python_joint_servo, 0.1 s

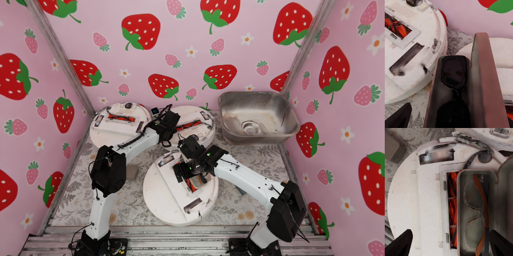R joints 48 89 78 -52 2 20, 257 -32 173, 32 31 -89, 47 -87 -14, 95. L joints -32 126 107 -35 -38 -45, 517 113 132, 70 30 -64, 42 -90 4, 95. Camera -132 -45 908, 65 -1 -76, -1 -100 1
right.servo_j([0.843, 1.556, 1.356, -0.910, 0.032, 0.347])
right.gripper.move(0.095)
left.servo_j([-0.554, 2.205, 1.861, -0.612, -0.670, -0.785])
left.gripper.move(0.095)

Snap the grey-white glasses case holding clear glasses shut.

right.servo_j([0.736, 1.531, 1.334, -0.950, 0.002, 0.254])
right.gripper.move(0.096)
left.servo_j([-0.552, 2.223, 1.910, -0.670, -0.696, -0.775])
left.gripper.move(0.096)
